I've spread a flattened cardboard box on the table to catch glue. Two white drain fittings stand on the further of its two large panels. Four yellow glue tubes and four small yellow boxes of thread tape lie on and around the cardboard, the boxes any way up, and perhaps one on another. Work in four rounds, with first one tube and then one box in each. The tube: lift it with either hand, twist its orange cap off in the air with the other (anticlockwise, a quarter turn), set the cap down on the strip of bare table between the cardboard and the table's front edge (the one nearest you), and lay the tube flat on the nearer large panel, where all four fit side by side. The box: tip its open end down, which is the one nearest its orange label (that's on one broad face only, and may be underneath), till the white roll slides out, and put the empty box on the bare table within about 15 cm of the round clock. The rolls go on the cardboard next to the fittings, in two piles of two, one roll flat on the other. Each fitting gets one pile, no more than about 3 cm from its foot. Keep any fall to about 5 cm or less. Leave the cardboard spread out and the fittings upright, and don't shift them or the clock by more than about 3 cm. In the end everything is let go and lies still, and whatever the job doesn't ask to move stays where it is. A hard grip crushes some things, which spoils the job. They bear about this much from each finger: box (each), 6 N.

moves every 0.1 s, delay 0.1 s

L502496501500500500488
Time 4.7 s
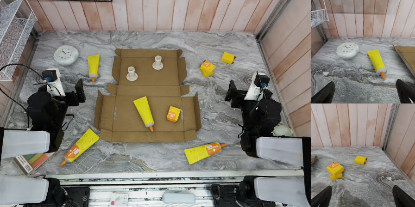C562 R587643345513516598599497487093 L423649347496524597600498505094

L504493502500499500488
L509493501497498500493
L513490501496498499500
L517489501493497499500
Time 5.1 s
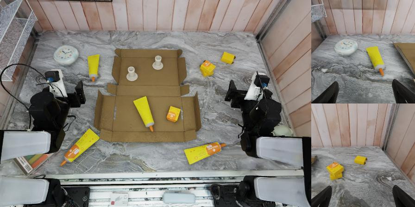C562 R587643345513516598599497487093 L427651346497529596600499504082

L518491501491495498500
L520496499487494498500
L519500496485493498500
L518502494484492498500
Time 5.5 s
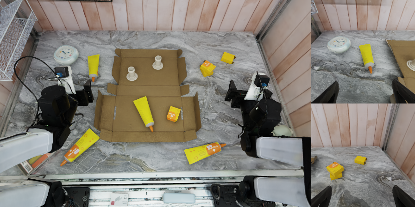C562 R587643345513516598599497487093 L435649345496538592600498505082

L518502493483491498500
L519505492482491498500
L519507491481491498500
L520508490480491498500
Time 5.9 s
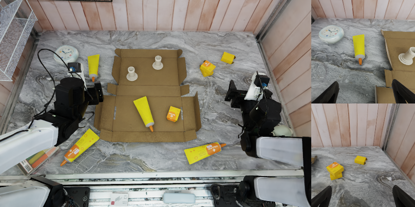C562 R587643345513516598599497487093 L444650344494553585600497509082

L520511489479491499500
L522510487478491499500
L522509486478491499500
L524508485477491498500
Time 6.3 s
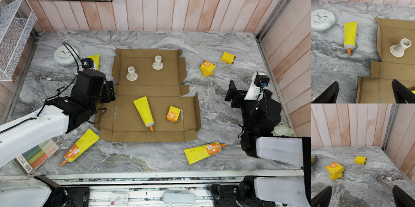C562 R587643345513516598599497487093 L453651342493567574599497513082

L525508483477490498500
L527509481475490497500
L529509479474491497500
L531510478473491496500
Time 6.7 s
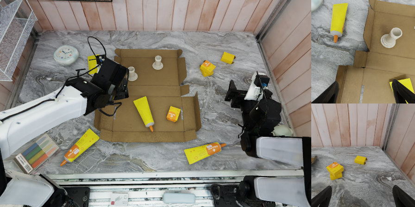C562 R587643345513516598599497487093 L465652340491580559598496519082

L532510475472492496500
L532510473471492495500
L531509472471492495500
L527507473473493496500
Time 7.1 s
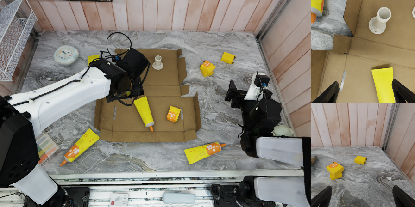C562 R587643345513516598599497487093 L478654338494592539596496526082

L524506473474493496500
L519506474477494497500
L516505475479495498500
L512506477482496499500
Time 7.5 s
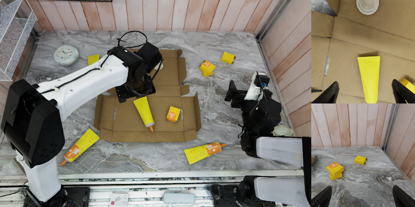C562 R587643345513516598599497487093 L488656334499598518594495532082

L510506479484497499500
L507506481487497500500
L505506483488498501500
L504505485490498501500
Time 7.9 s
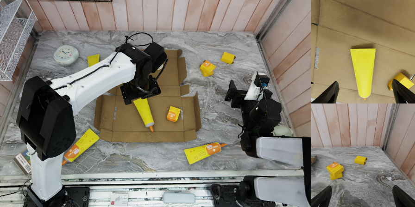C562 R587643345513516598599497487093 L492658332501600509594496535082

L504505487491499501500
L502505488492499501500
L503505490492499501500
L500506489493499502500
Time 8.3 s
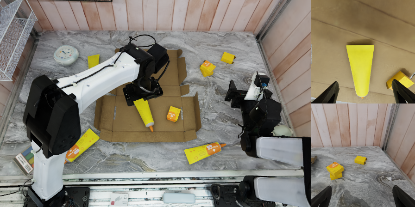C562 R587643345513516598599497487093 L494660331502600506593496535082

L498507489494499502500
L497506488494499503500
L496506488494499503500
L495506488495499503500
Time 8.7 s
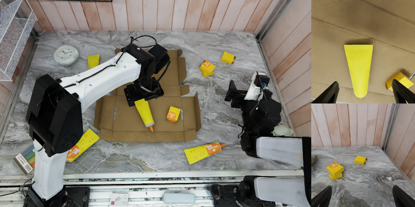C562 R587643345513516598599497487093 L495661331503600504593496536082

L495506489495499503500
L495506488495500503500
L495504488495500503500
L494504488494500503500
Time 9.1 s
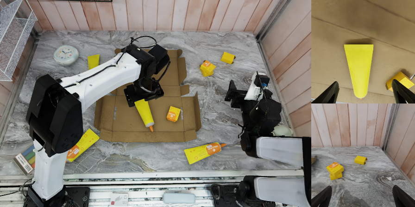C562 R587643345513516598599497487093 L495661331503600504593496536082

L495503490495500503500
L495503491496500503500
L497503494497500502500
L498502496
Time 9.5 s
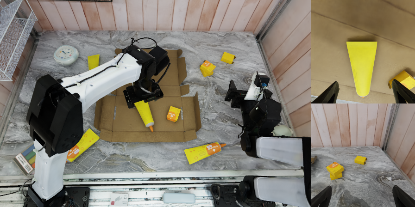C562 R587643345513516598599497487093 L494662329501600501593499536082

L498502498
hold
hold
hold
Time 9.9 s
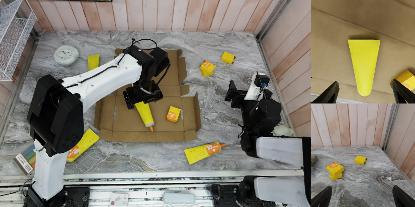C562 R587643345513516598599497487093 L494662328501600500593500536082

hold
L500504501
L500508501
L500513501
L501516502
L503516504
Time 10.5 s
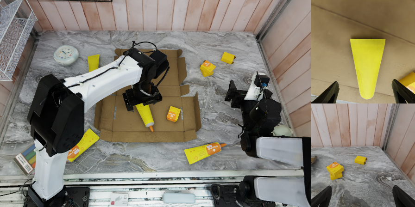C562 R587643345513516598599497487093 L493665327499600498593502536082

L504514506503499498500
L505511507503499498500
L505509506503499498500
L505508506503499498500
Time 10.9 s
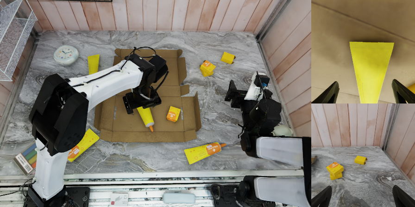C562 R587643345513516598599497487093 L492670327499600498593502537082

L504508505
L504508505
L504508505
L504507505
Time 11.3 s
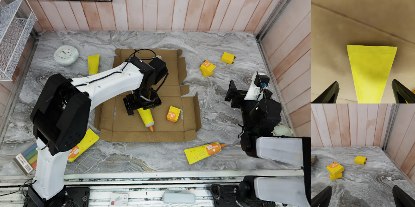C562 R587643345513516598599497487093 L493672327499600498593501537082

L504506504
L504503504502500499486
L504501504502500499486
L504500504502500499492
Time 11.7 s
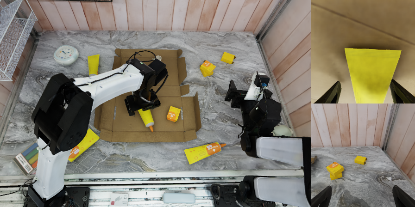C562 R587643345513516598599497487093 L493674327499600498593502537068

L504499504
L504499504
L503499504
L502499503
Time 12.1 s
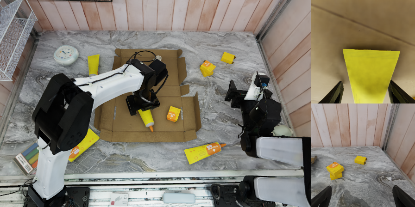C562 R587643345513516598599497487093 L493675327500600499593501537068

L501499502
L501499502
hold
hold
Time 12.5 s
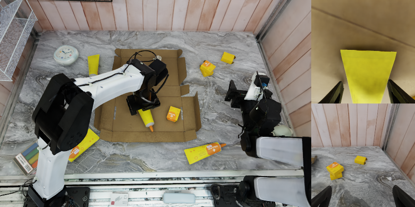C562 R587643345513516598599497487093 L494675327500600500593500537068

hold
R497500498500499500467 L500499501500500500471
R493500495499498501467 L500499501500500500471
R485499491498495502482 L500499501500500500485
R476498488497492503500 L500499501500500500492
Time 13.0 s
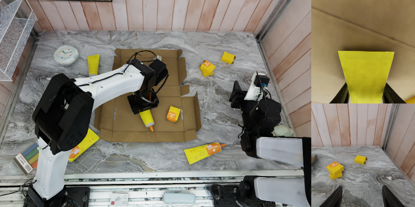C562 R586643345512517598599497488061 L493675327500600499593500537047

R467497485496489505500 L502488503502500499493
R463501483494487506500 L504478506503500498493
R460506481492486506500 L504469505503500497490
R459509480491486506500 L503463504502499496490
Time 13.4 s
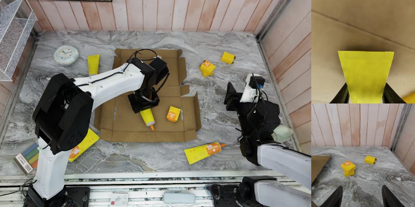C562 R577640341502517599600499498060 L495673329501600501593499537047

R458507481491485506500 L502462502500496494490
R458503482491486507500 L504459503498493490490
R459502482491486506500 L509460506497489484490
R459500482491486506500 L512461511497485479490
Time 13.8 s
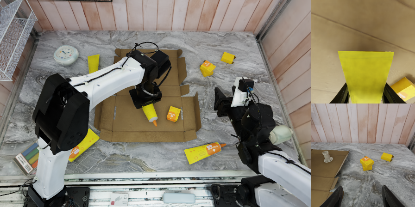C562 R562640335484523596599505516060 L498665330507600500591494541047

R460498483491486506500 L511464512496483478490
R459495484492486506500 L513465512497483477490
R459493484492487506500 L515468509498485478490
R459493484492487505500 L514472507498486479490
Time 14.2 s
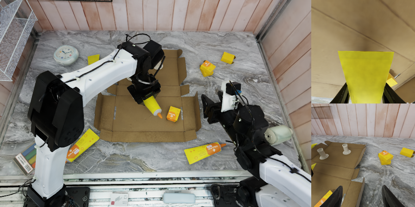C562 R549641330468530590595510530060 L499661333522598495581485556047

R459494484492487505500 L512473506499488481490
R460495484491487504500 L510476505500490483490
R460495484491487504500 L508477505500491485490
R461495484491488504500 L508476506501492485490
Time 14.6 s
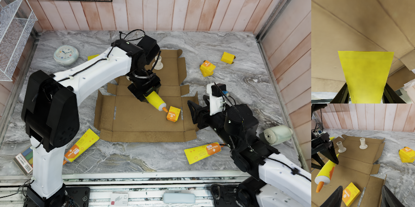C562 R538641325456535583590515541060 L502659334532595496573478564047

R464495487493489504500 L508475507502492485490
R467495489494490504500 L507475507502493486490
R471493496496492504500 L507476506503493487490
R472490500498494505500 L506476506503494487490
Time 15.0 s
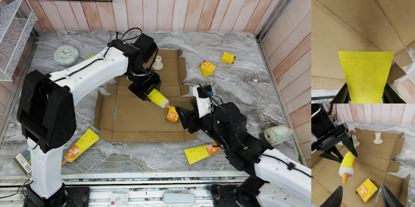C562 R527642321447541574584519550060 L504657336540592498567473570047

R476489504499496505500 L504483504502496490490
R478488506501497505500 L503488504501497492490
R481485508502498506500 L502489503501499493490
R483484509503498506500 L501489501501499494490
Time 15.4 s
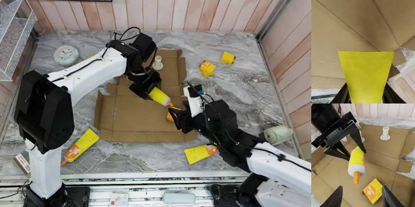C562 R521645321444545570583521552060 L506657337544590499562470572047

R485484509503498506500 L500490501501499495490
R485484509504498506500 L500490501501499495490
R486484509504499506500 L500490501501500495490
R486485510504499506500 L500490501501500495490
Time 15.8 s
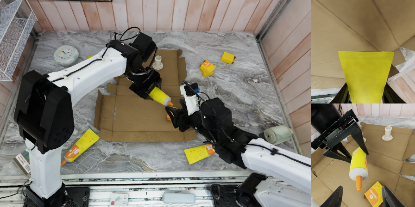C562 R520646323444545569582522553060 L506657337545589499562470573047

R486484510504499506500 L500489501501500495490
R486484509503499506500 L500489501502500496490
R489485506503499505500 L501490501502500497490
R492487503502499504500 L502493500
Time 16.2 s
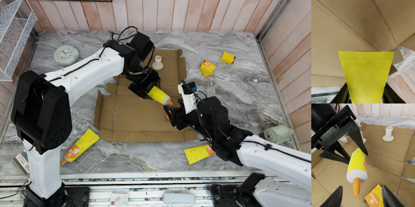C562 R518647324444545569582522553060 L505655337547588499561468573047

R493488502502499504500 L501498500
R493489502502499504500
R493489502502499504500 L500502500
R493489502502499504500 L500502500
R493489502502499504500 L500502500
R493489501502499504500 L500502500
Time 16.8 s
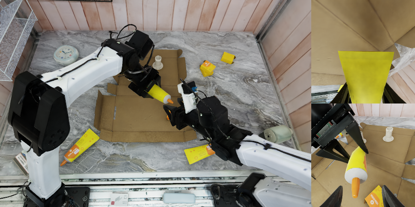C562 R518646324443544570582522553060 L506654337549587500560466572047

R494490501502499503500
R495491501501499503500
R497493502 L500502500
R498496501
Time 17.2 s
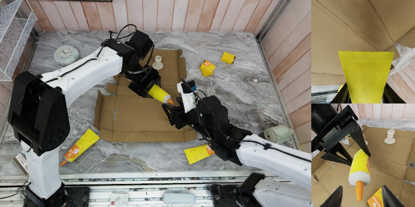C562 R517645325442542570581523554060 L506654337549587500560466572047

hold
hold
hold
hold
R501500500500501499460
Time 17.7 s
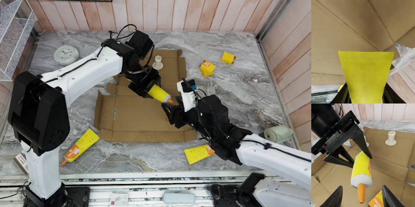C562 R516644325441541570581524554060 L506654337549587500560466572047

R501500500500501499460
R501501500500501499460
R500501500500500499479
R501501500500500499489
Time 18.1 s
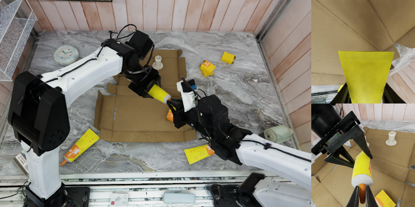C562 R516644325441541569580524554011 L506654337549587500560466573047

R501501500500500499490
R501501500500500499490
R501501500513492485490
R501501500526484471490
R501501500537477459490
R501501500543473452490
